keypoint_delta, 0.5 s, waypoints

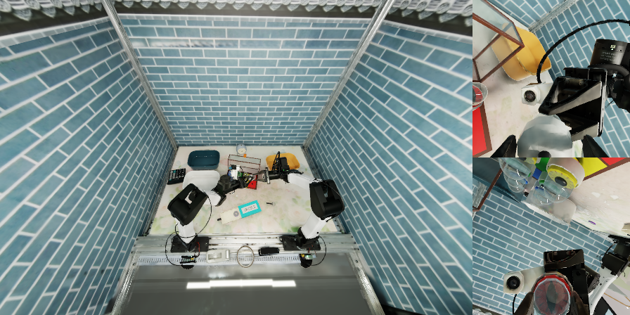R 124 745 449, -95 30 3, 12 47 -87, 30. L 88 738 437, 87 11 48, 34 -84 -42, 55. Camera 891, 1 77 63, 100 -1 0

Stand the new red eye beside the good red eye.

R499493501504513488504505509 L459495484502497500499505502
